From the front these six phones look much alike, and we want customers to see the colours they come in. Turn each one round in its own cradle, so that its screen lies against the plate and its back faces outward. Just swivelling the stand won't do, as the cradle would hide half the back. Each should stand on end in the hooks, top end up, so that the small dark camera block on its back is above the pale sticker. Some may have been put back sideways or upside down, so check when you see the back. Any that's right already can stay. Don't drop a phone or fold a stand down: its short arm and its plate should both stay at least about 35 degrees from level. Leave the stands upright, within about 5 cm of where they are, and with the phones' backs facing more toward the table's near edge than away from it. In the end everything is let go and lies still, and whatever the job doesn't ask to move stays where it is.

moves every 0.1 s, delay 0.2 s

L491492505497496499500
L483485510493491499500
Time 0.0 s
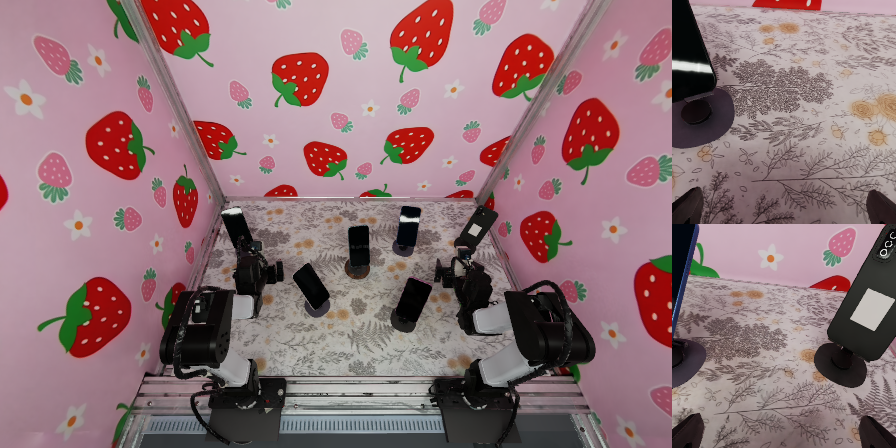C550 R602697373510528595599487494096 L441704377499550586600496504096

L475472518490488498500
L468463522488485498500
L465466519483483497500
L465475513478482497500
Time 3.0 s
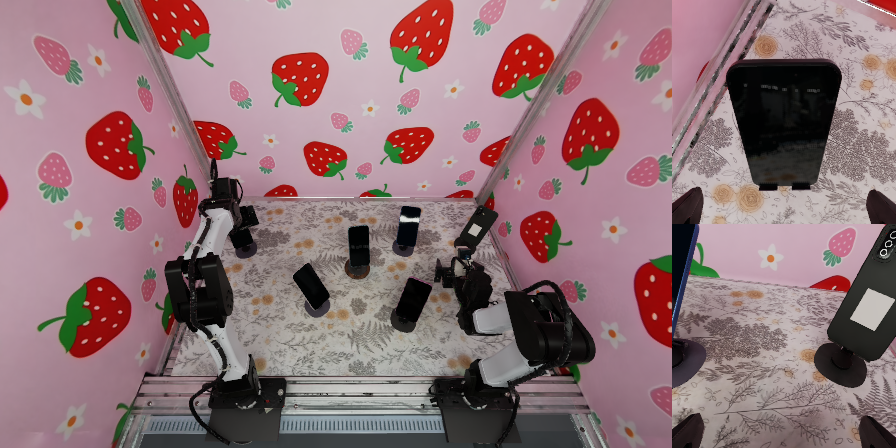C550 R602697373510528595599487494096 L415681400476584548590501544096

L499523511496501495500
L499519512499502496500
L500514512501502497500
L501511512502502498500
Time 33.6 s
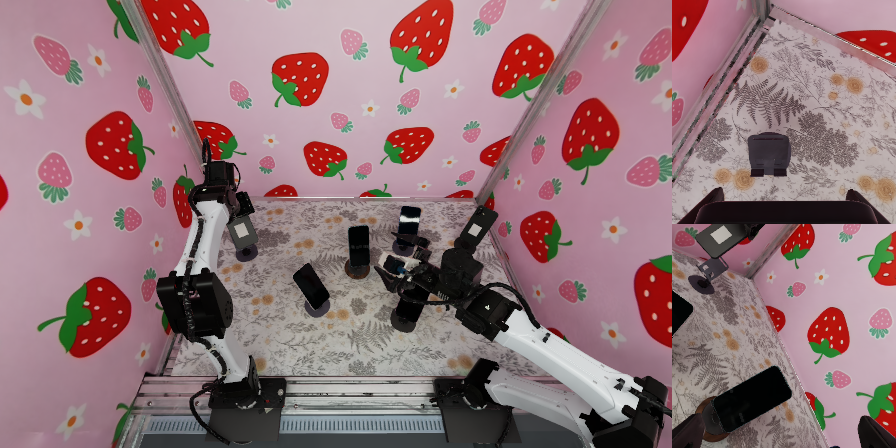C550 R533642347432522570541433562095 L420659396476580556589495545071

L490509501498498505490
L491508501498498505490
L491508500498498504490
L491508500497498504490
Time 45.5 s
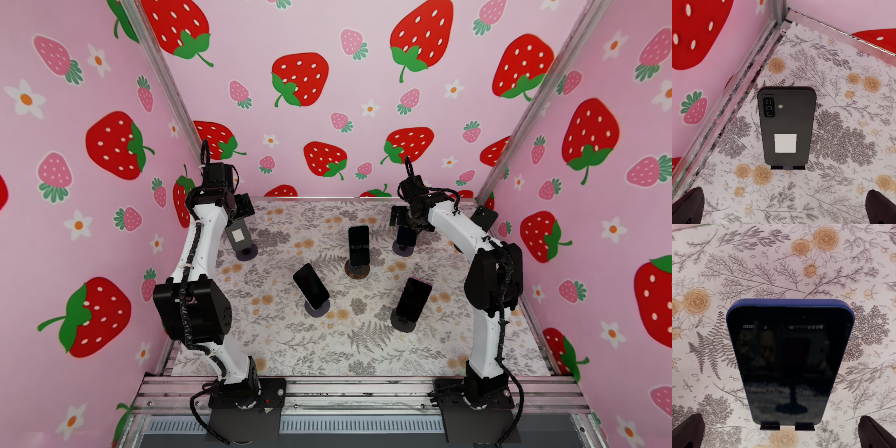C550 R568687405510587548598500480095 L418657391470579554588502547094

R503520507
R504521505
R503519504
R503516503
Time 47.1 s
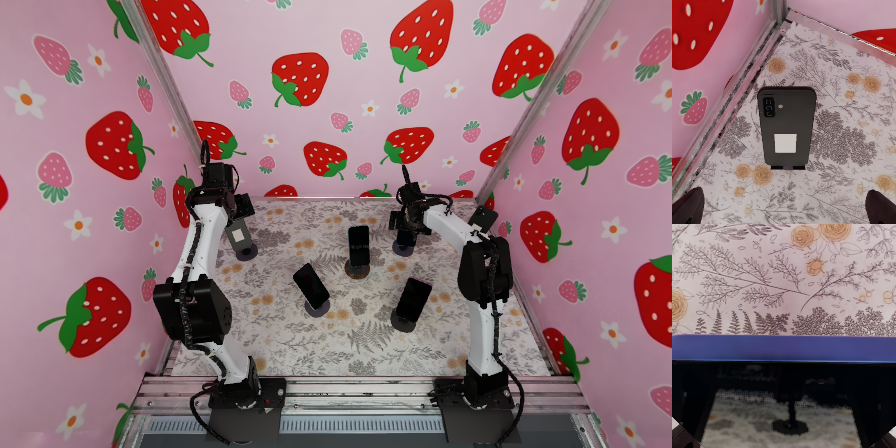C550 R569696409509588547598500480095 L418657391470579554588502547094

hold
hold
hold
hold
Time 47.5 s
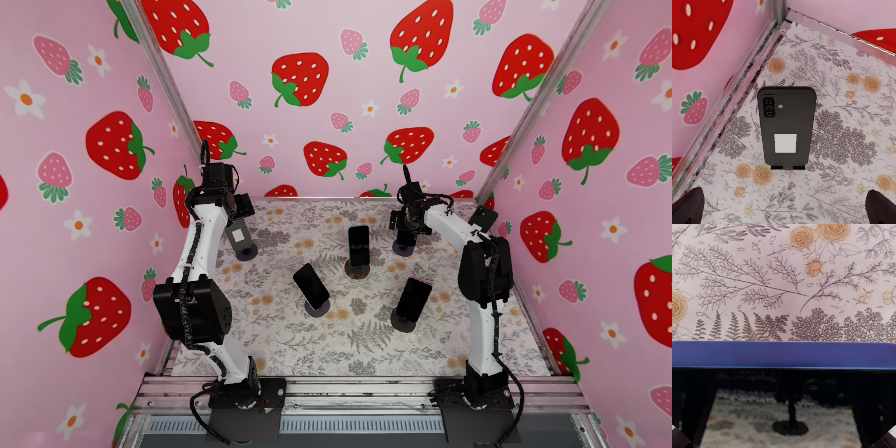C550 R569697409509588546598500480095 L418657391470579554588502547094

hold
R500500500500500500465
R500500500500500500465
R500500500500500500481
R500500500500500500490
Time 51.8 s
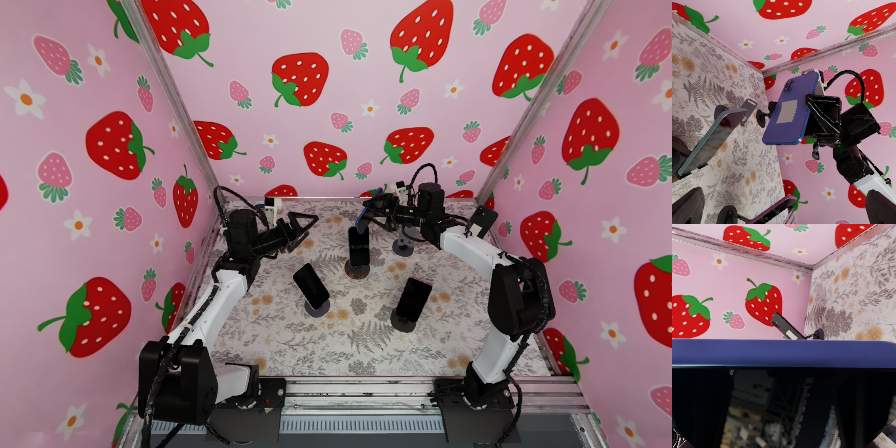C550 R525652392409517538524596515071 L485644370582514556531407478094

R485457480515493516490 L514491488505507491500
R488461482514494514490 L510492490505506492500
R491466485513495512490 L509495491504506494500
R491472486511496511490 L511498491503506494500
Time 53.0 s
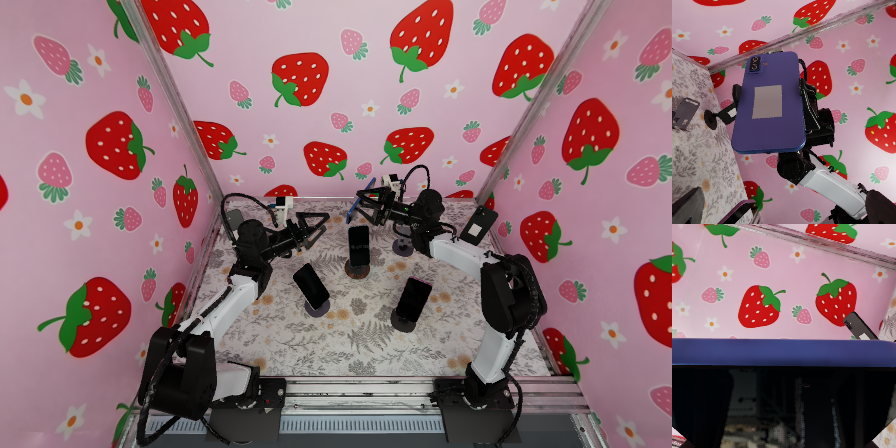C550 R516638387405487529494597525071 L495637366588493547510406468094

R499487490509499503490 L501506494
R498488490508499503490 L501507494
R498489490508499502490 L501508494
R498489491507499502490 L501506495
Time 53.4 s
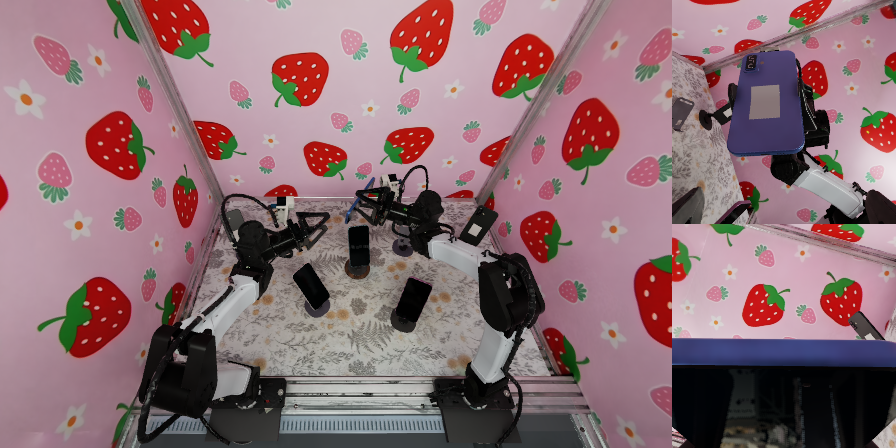C550 R516637387405485529493596526071 L495637366588492547509406467094

R499490493506500502490 L501502496
R501490495505500502490 L501500498
R502491497504501501490
R502493498
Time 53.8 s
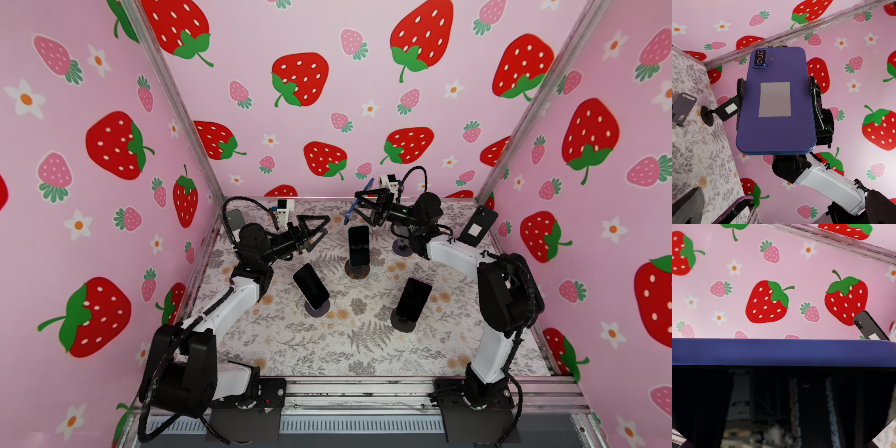C550 R515637385405483527491595530071 L495639365589492546508406468094

R501494498
R501494498
R501494499 L506495506502499500500
R501496499 L511491511503499499500
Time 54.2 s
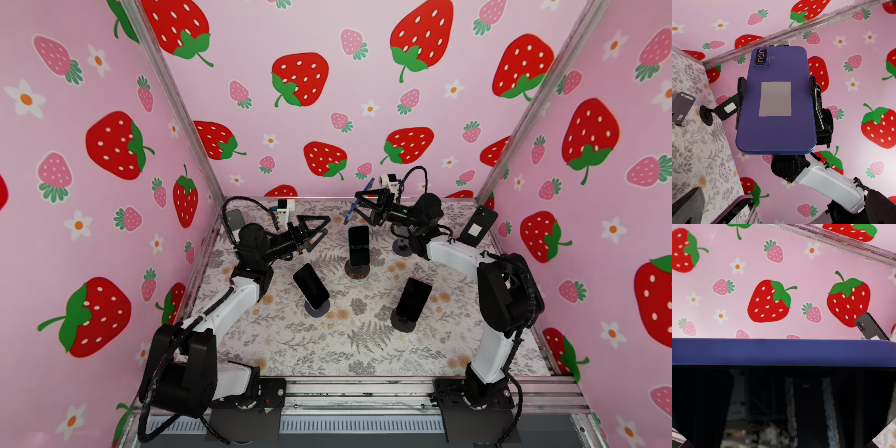C550 R515636385405482527491594532071 L495639365589492545508406468094

L511490512503498499500
L510488515503497498500
R500502502 L509487515503496498500
R500502502 L510489515503497498500
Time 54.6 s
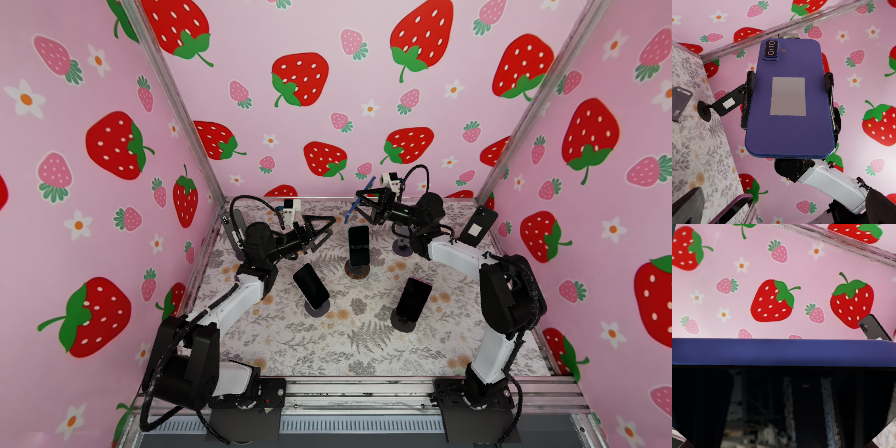C550 R515634384405481527491594533071 L499639366590492543507405468094

R500502502 L507490513502497498500
R500502502 L504492511502497498500
R500502501 L502493509501497499500
L502495508
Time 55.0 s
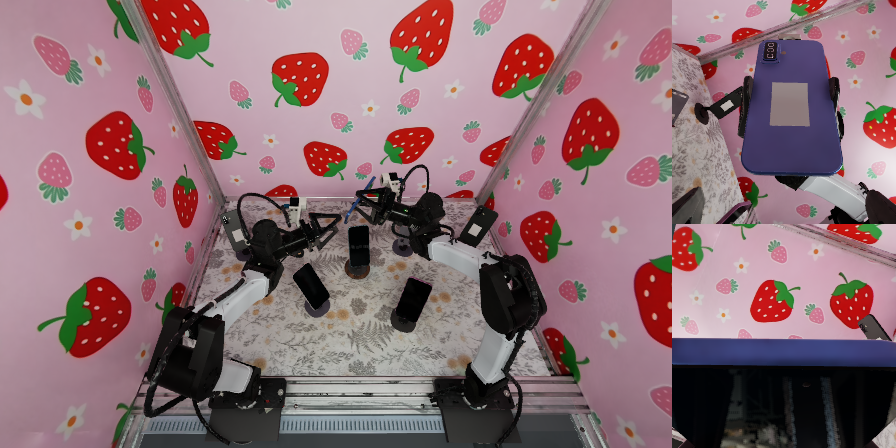C550 R515634384405482527491594533071 L503640368590492543507405468094

L503497507500498499500
L503499507
L502497507
L500495507
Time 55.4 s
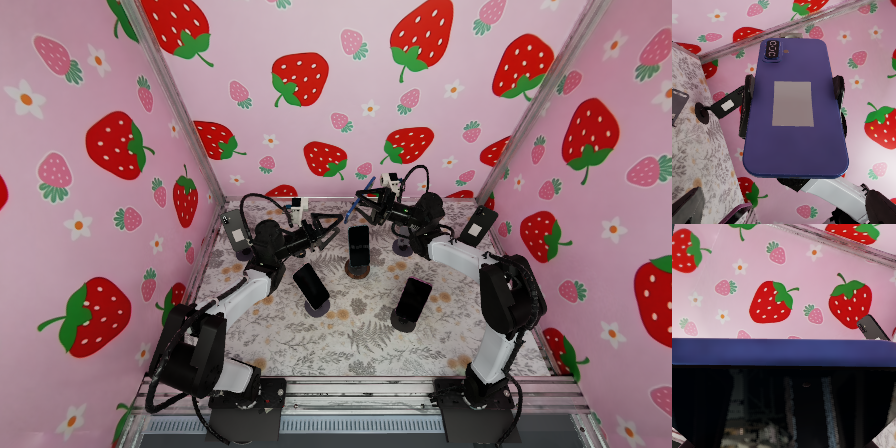C550 R515635385406482527491594532071 L504641368590493543507405469094

L499494506
L498494506
L498495506
L499495505
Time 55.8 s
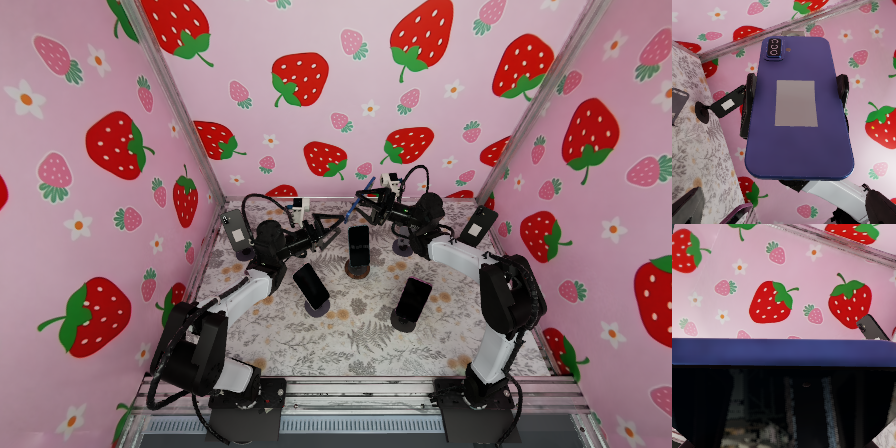C550 R515635385406482527491594532071 L504641368590492543507405469094

L499495504
L499494503
L500496501
L500498501
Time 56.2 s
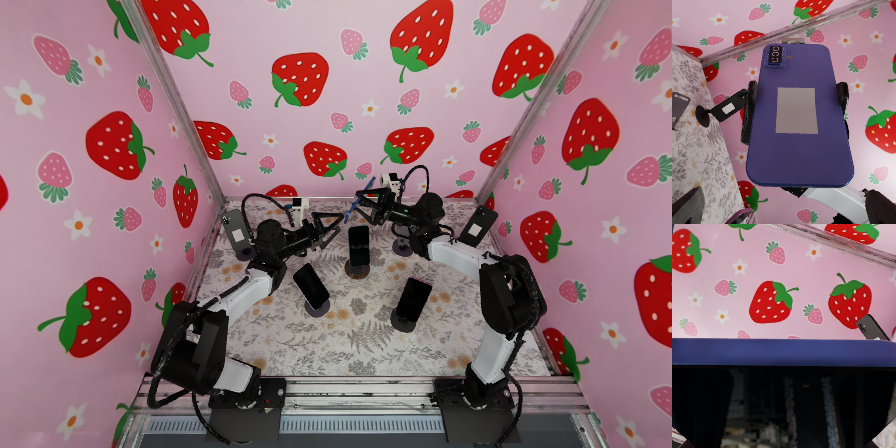C550 R515635385406482527491594532071 L504640369589492545507405469094

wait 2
L504501502
L508501505499500501500
L513501507
L515502508
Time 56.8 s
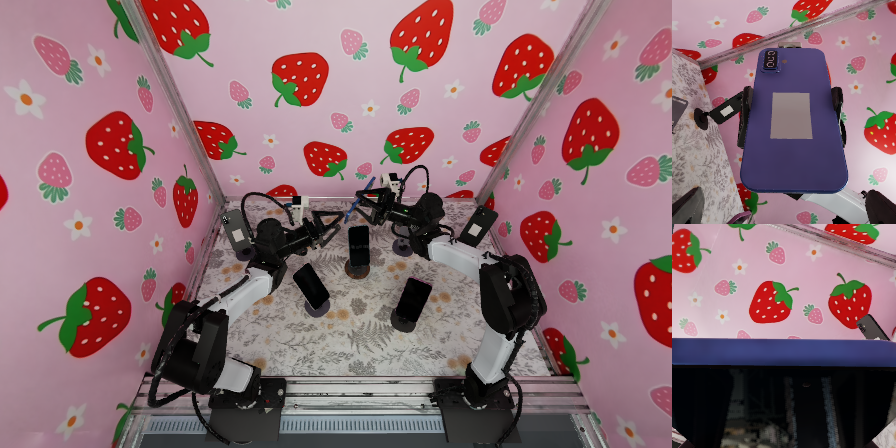C550 R515635384406482527491594532071 L505640370589491545507405468094

L513505507498500502500
L511507507498499503500
L509506505498499503500
L509505505499499503500
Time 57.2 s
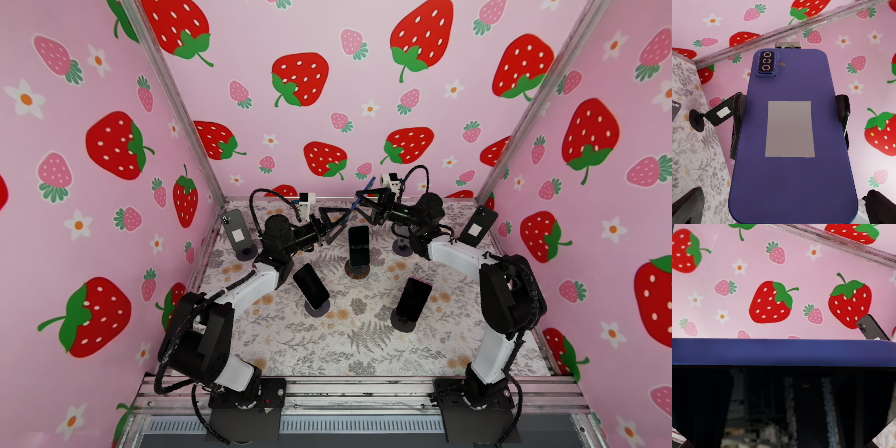C550 R515635384406482527491594532071 L509639372589491544506405469094

L508507504498500503500
L507504504499500501500
L506501503
L505500502500500500465
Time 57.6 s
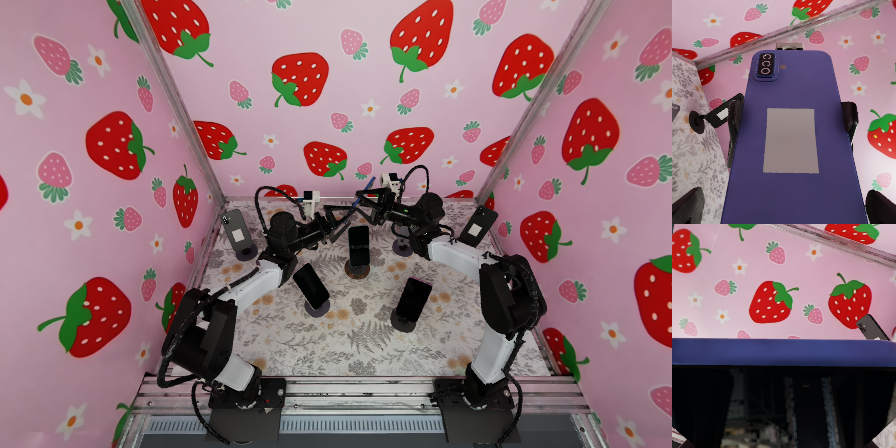C550 R515635384406482527491594532071 L512639374589492544507405469094

L503499500500500500465
L501501500500500500481
L501504500499500501489
L501504500499500501489
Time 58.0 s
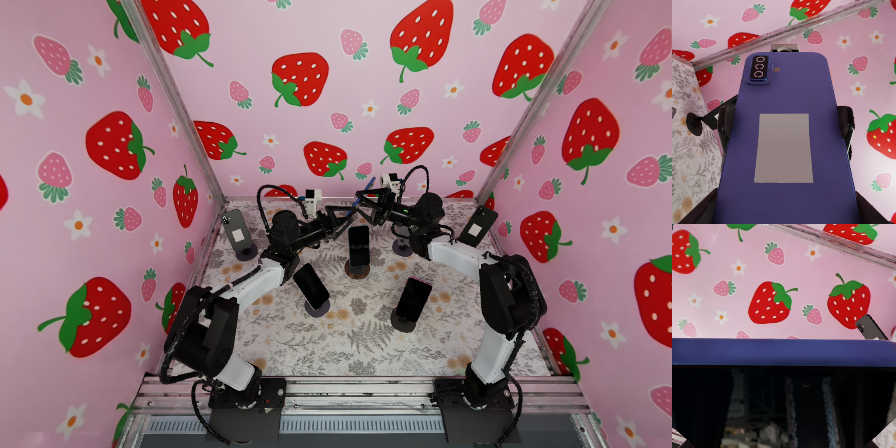C550 R515635385406482528492594532071 L513638374589491544506406468071

L501504500499500501489
L501504500
L501504500
L501504500
L501504500
L501504500
L501504500
L501504500
L501504500
L501504500
L501504500
L500504500
L500504500
L500504500
L500503500
L500503500
L500503500
L500503500
L500503500
L500503500
L500503500
L500503500
R500499500500499500526 L500503500
R500499500500499500526 L500503500
R500499500500500500518
L499494499
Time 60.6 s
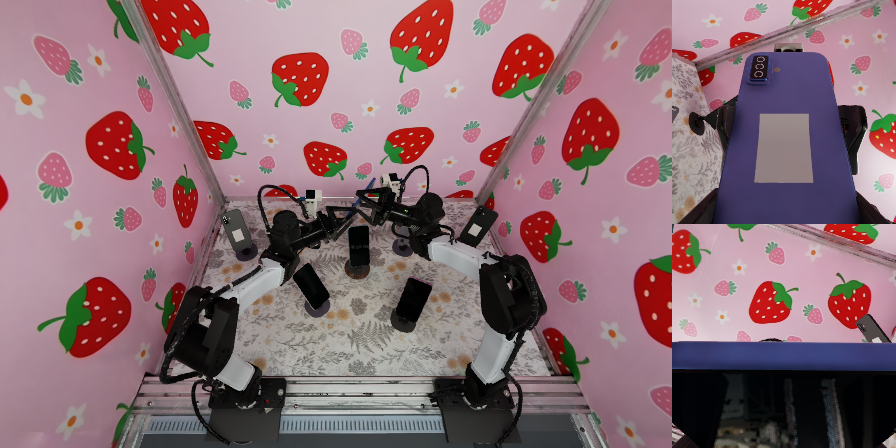C550 R515635384406482527491594532095 L513641374589494545509405469071

L499494499
L499494499
R505499498501499499500 L499494499
R511497496502498499500 L499494499
R518499493 L499495499
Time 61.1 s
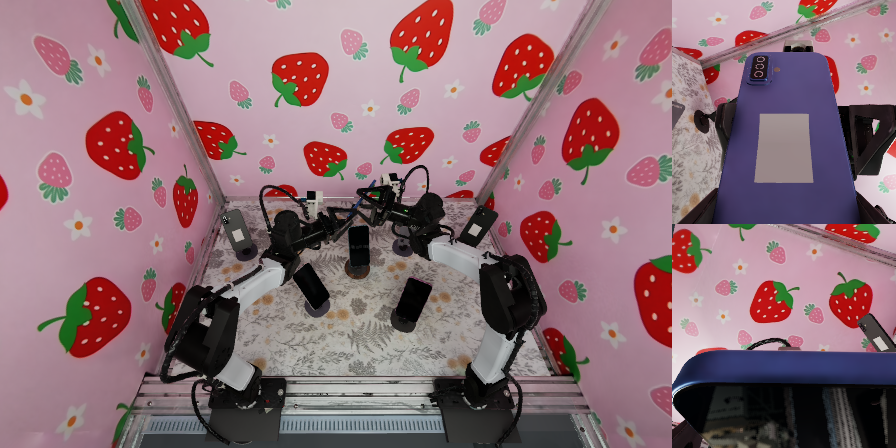C550 R515635384405482527491594532095 L513640374589494545509405470071

R524499491 L499495499
R532502489501501499500 L498494499506498502490
R537505491499502499500 L497494499509496506490
R538506494496508496500 L496497500514493511490
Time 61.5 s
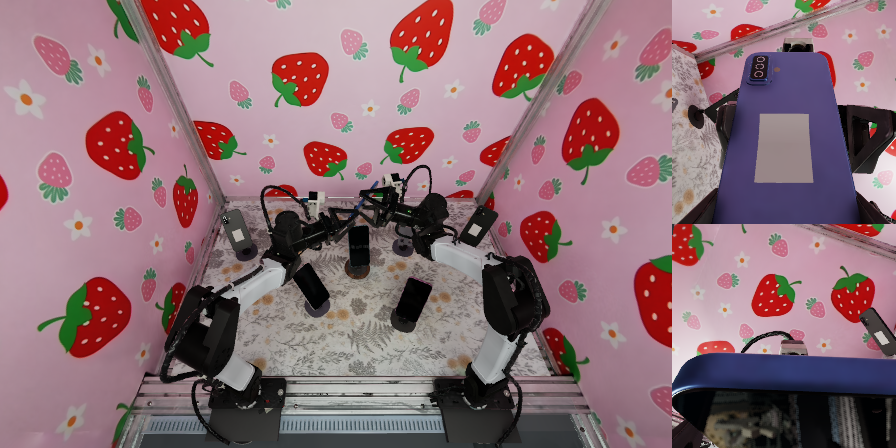C550 R519634381405482524490594533095 L515640372591493541507405469071

R536505497494512493500 L497498500517491515490
R527496495493515489500 L497498499520490518490
R519497497489518485500 L498492496525491519490
R513511502482521482500 L501485491528493519490
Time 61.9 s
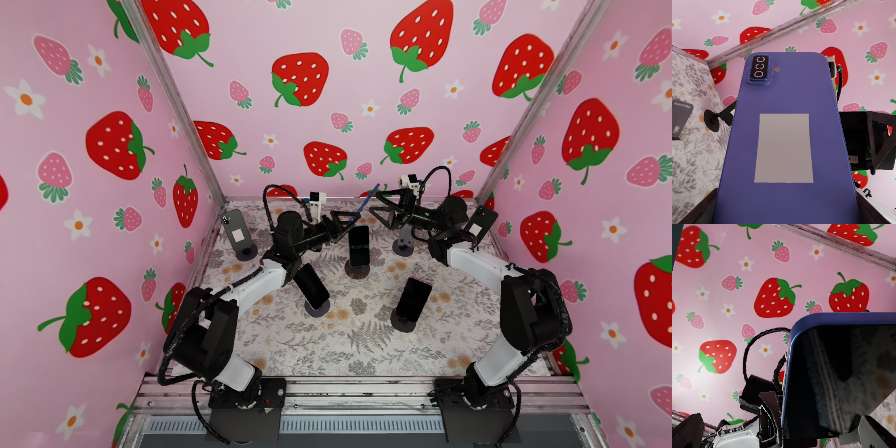C550 R529627376406483529495593537096 L515644373589501546520409463071

R512521506478522480500 L502482491530494519490
R511529505476523478500 L501482492530494520490
R513535504475523477500 L501482493530494520490
R515536502475524476500 L500482494530494520490
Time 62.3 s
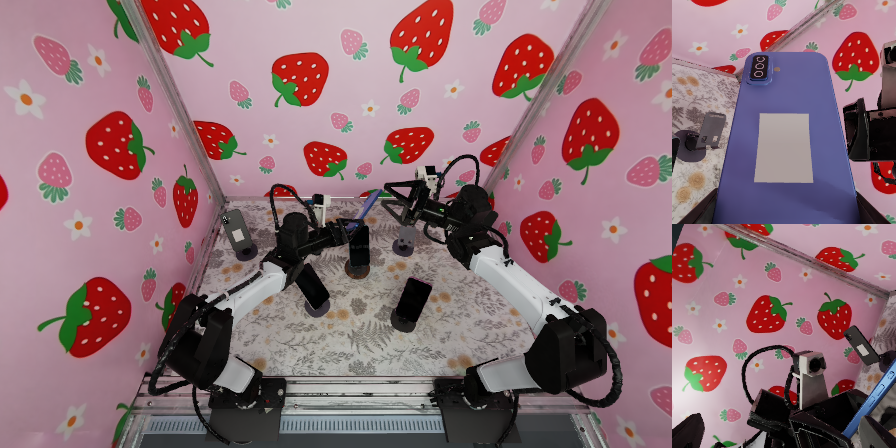C550 R532618372411496546512594532096 L516646371586509551539424448071

R518536500475524476500 L500481494530494520490
R519537499475524475500 L500482494530494520490
R520539498475524475500 L500483493529494520490
R521541498475524475500 L499486493529494520490
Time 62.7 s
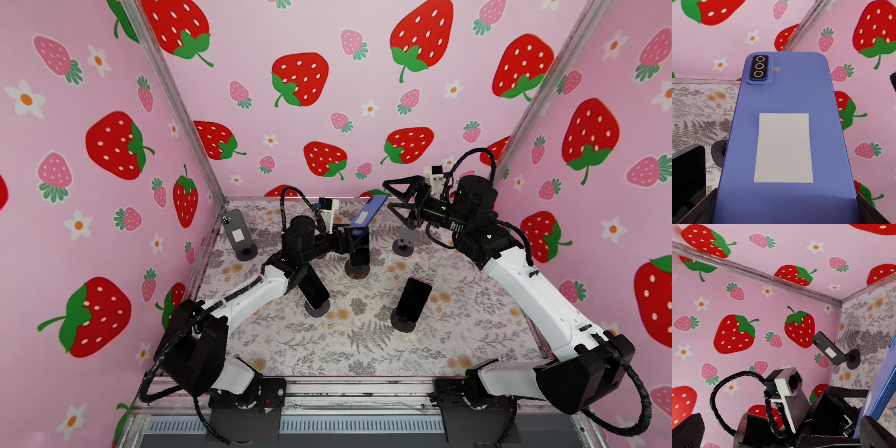C550 R534617370422517561531594514096 L518648369581516557555445437071

R521543498475525475500 L498489493528494520490
R522544498475525475500 L498488494528494520490
R522546499475525475500 L498484495529494520490
R524547498475525474500 L499476496531494518490
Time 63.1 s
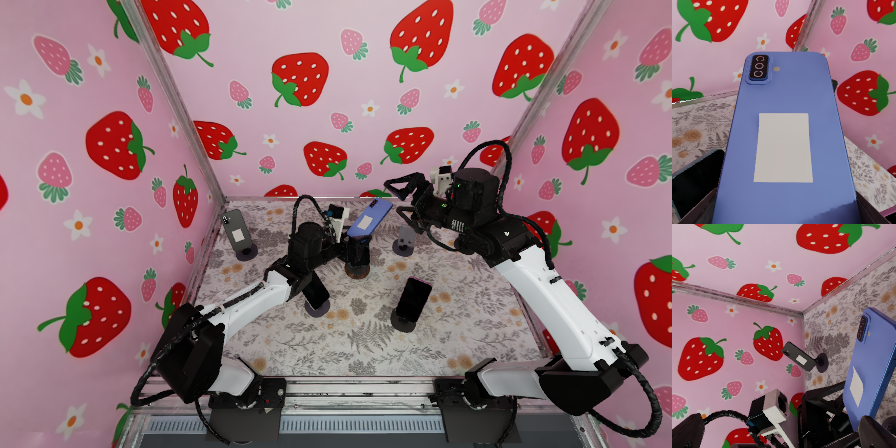C550 R536615366439535570546589496096 L519652367575521563566472430071

R525545496476525474500 L499470497532494517490
R525543495477524475500 L499470498531494516490
R525542494479522476500 L499469498531494516490
R523541495481518479500 L499469498531493515490
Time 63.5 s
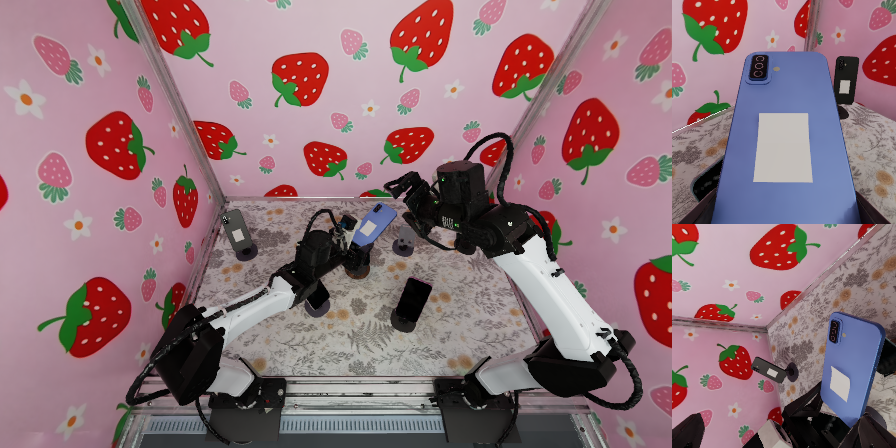C550 R538616364458553574556579475096 L521654365569523569570502429071

R520538497484515481500 L500469498531493515490
R517535498487511485500 L500469499531493515490
R513532500489508487500 L500470500531494515490
R512531501490506489500 L500471500528494513490
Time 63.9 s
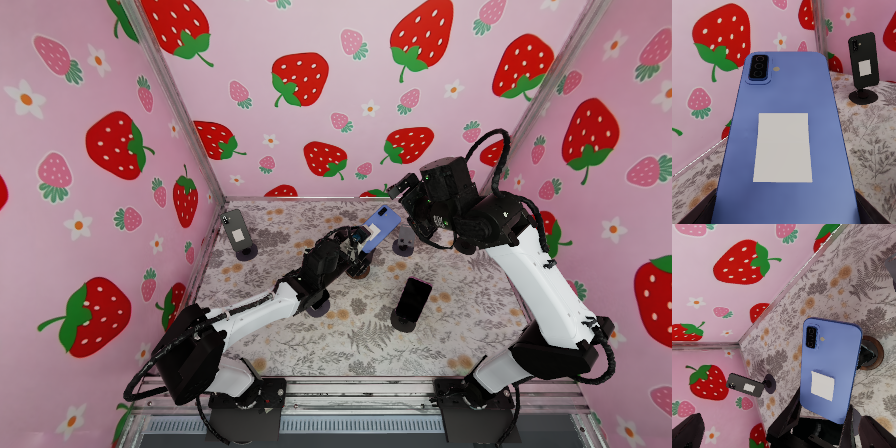C550 R541619363473563573560570462096 L523655363563521575569531434071

R509528502491505490500 L501474500526494512490
R508527503492504490500 L501475501521495509490
R507526503492504491500 L501476501517496506490
R506523502493503492500 L499476502513497501490
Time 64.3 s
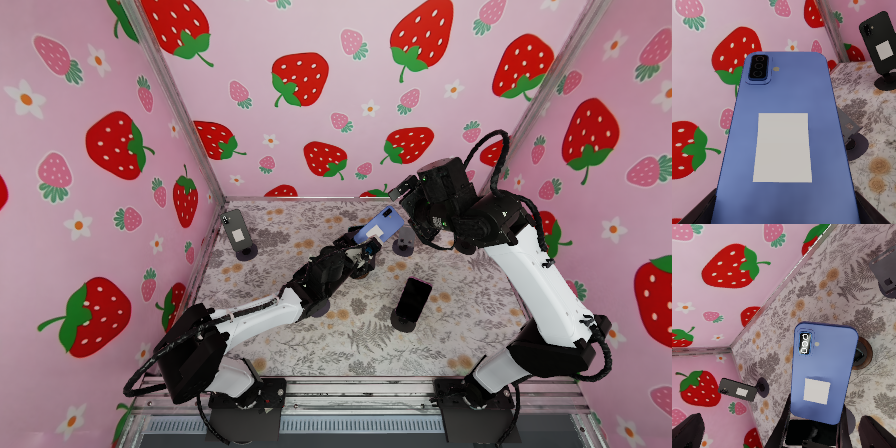C550 R542620362476565572560568458096 L524654362558515580563555444071

R505516501495502494500 L500476502511498498490
R505508499497501497500 L500477501509499496490
R504504500 L501478500507500495490
R502502500 L501479500507500495490
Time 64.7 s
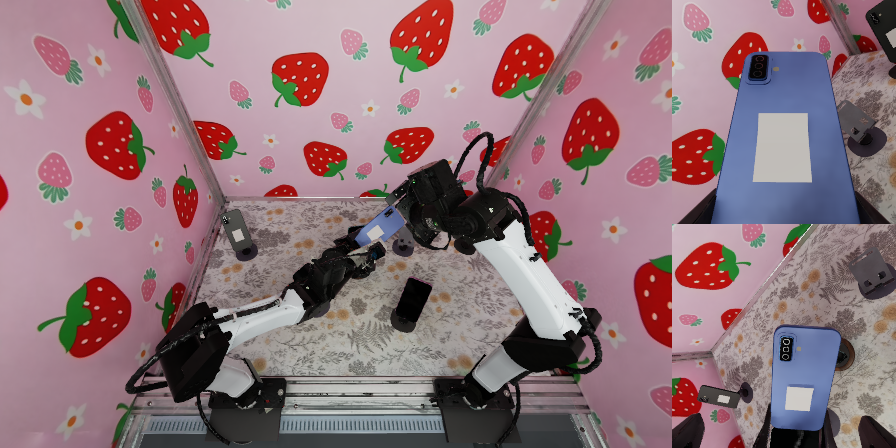C550 R543626363482571568564561453096 L523653363555514582560561449071

L501479500506500495490
L501480500506500495490
L501484499504500496490
L500488499503500497490
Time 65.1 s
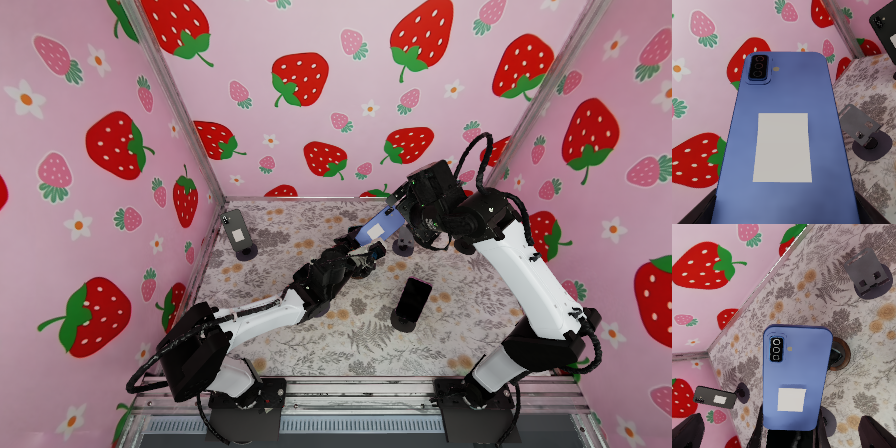C550 R543626362482571568564561453096 L523651363556510583561562451071

L500491499
L499494500
L499495500
L499495500
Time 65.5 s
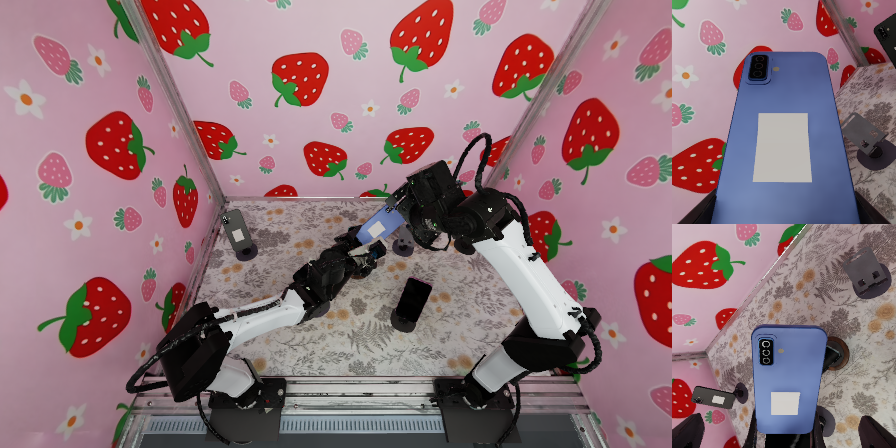C550 R543626362483572567564560453096 L524649363556507583563562452071

L499496500
L499495500
L499496500
R499499500 L500496500
R499498500 L500497500
R499498500
R499498500
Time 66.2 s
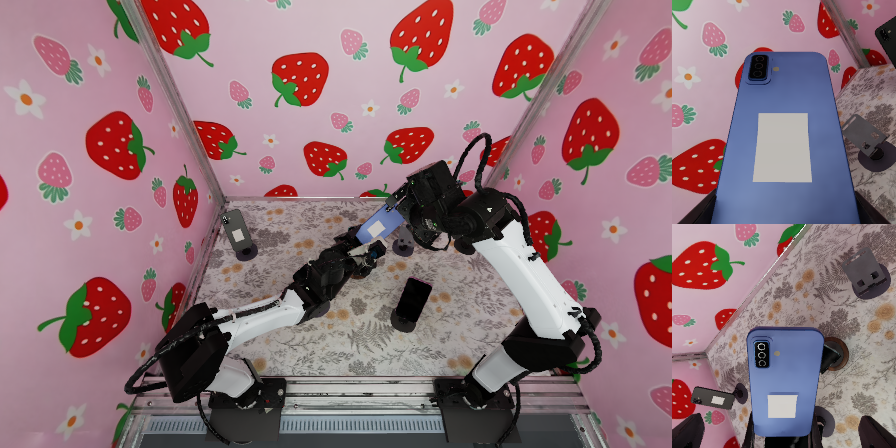C550 R544627362483572567564560452096 L524648363556507583563562453071

R499498500
R499498500
hold
hold
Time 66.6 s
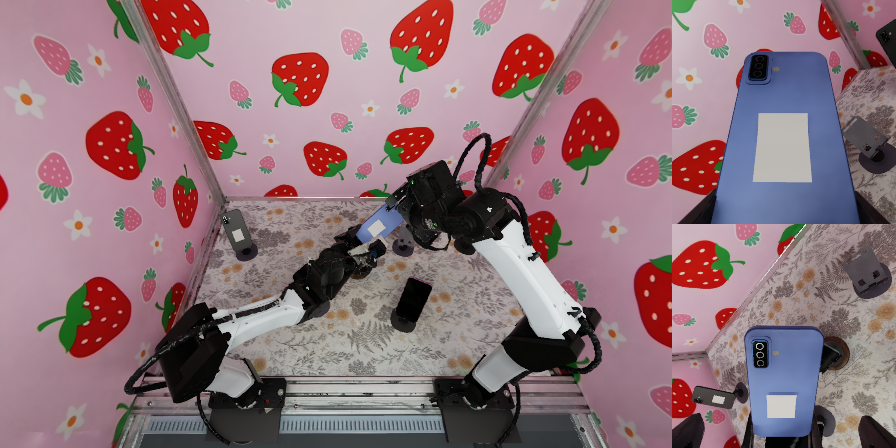C550 R543627363482572567564560453096 L524648363556506583563562453071

hold
R498503505501498501500
R497508511501497503500
R497513516501497504500
R498514518502497505500
R495514520502497505500
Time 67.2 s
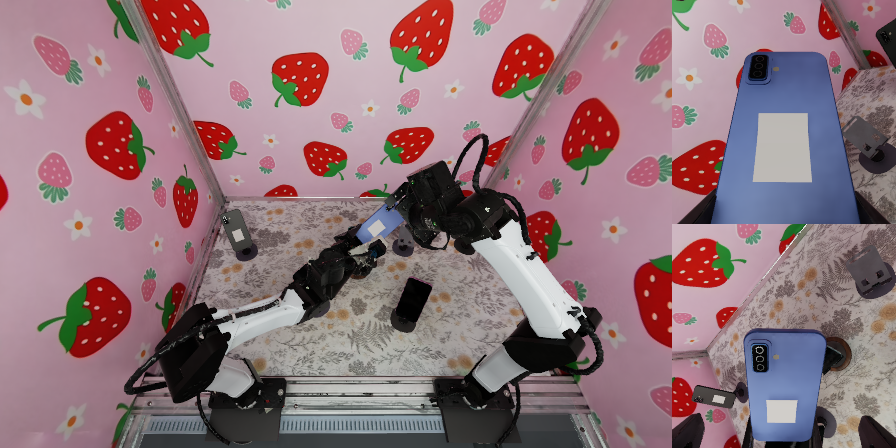C550 R544630365481572567564561453096 L524648363556506583563562453071

R494514521502497505500
R493507516503497504500
R492509515502498502500
R492510513
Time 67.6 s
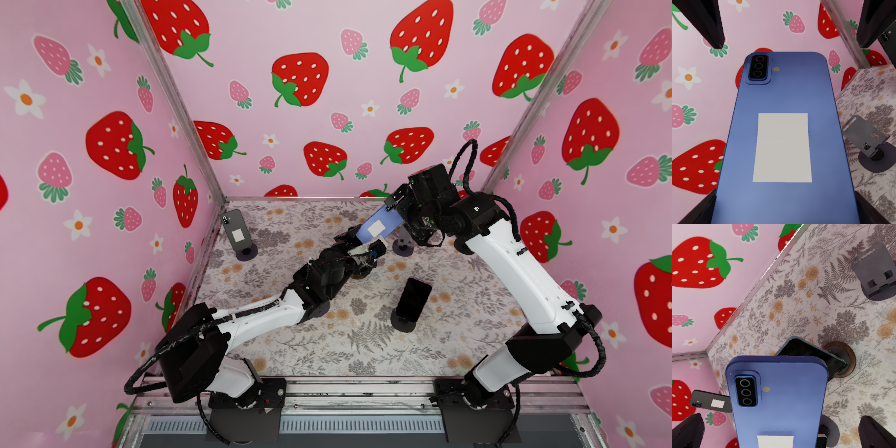C550 R544635371478571567563563454096 L524648363556507583563562453071

R492514514
R494517514
R494517513
R494516512
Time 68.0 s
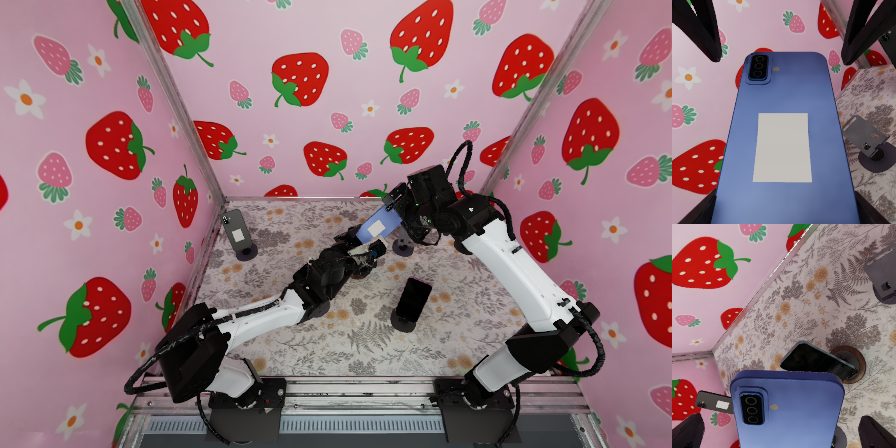C550 R542637373476569568562565456096 L524648363556507583563562453071

R495516511
R495516511
R496516510
R496512508498501499500
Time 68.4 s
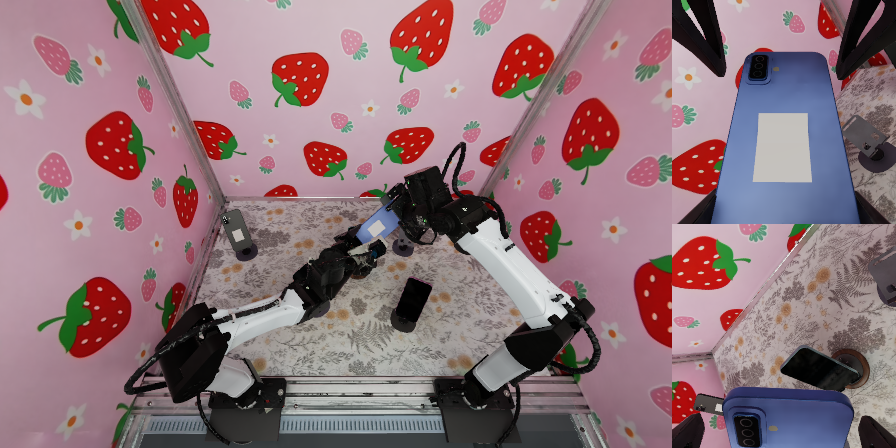C550 R542639376475569568562565456096 L524648363556507583563562453071

R497509506498502499500
R497507505498502499500
R498505504
R499503504
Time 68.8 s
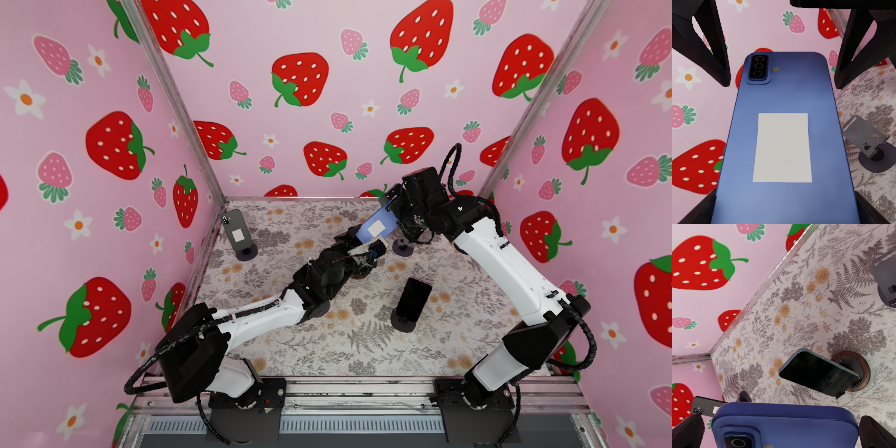C550 R541641377476570568562564456096 L524648363556507583563562453071

R499502503
R499502503
R499502502
R500502501
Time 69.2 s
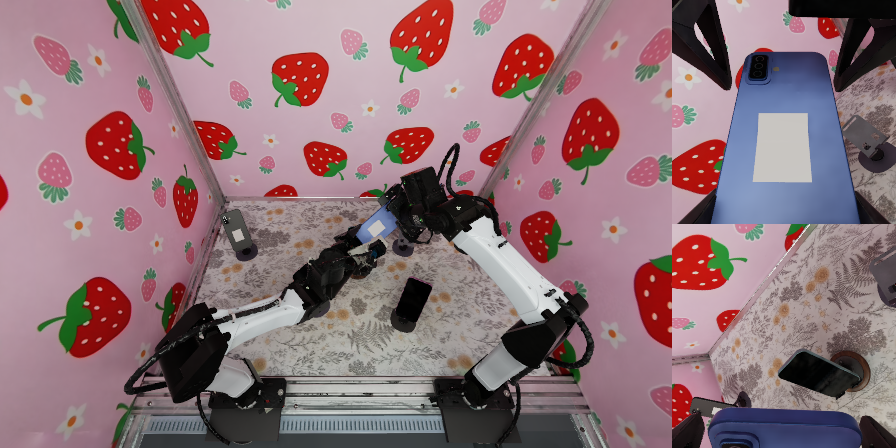C550 R541641378476570567562564455096 L524648363556507583563562453071

hold
R502501500
hold
R501501500500500499464
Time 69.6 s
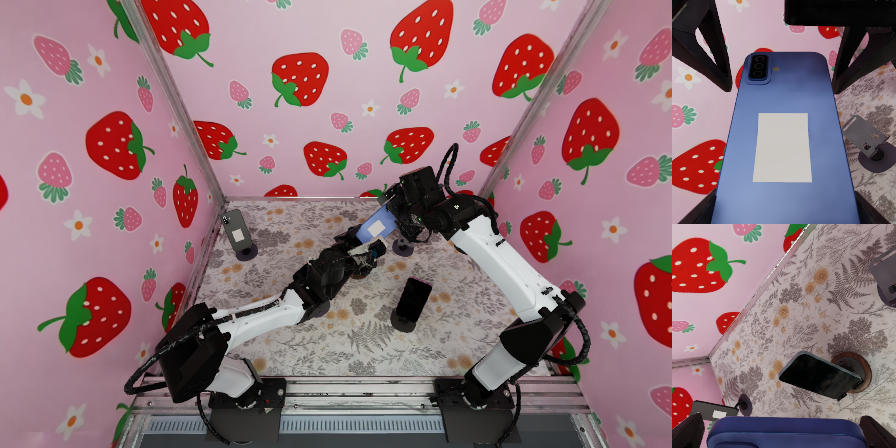C550 R541642378477570568561564454096 L524648363556507583563562453071

R500501500500500499464
R500500500500500500481
R500500500500500500490
R500500500500500500490
